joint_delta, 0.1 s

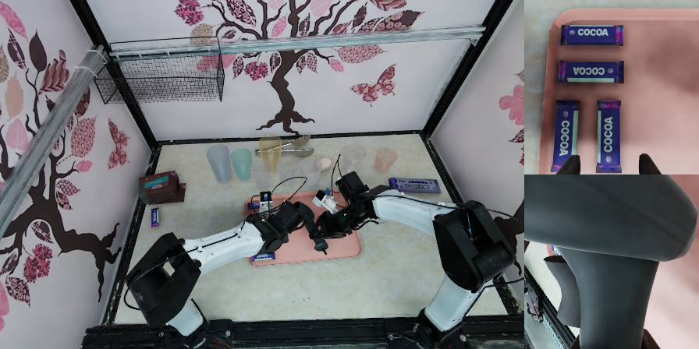R joints 28 103 61 -33 -42 14, 262 -41 73, -13 69 -71, 27 -67 -69, 34. L joints -50 90 53 -31 -26 -49, 280 107 82, 56 7 -82, 11 -99 -1, 40. Camera -120 76 886, 60 5 -79, 2 -100 -5

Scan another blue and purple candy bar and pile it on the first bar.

R500500500500500500466 L500506499499499498501
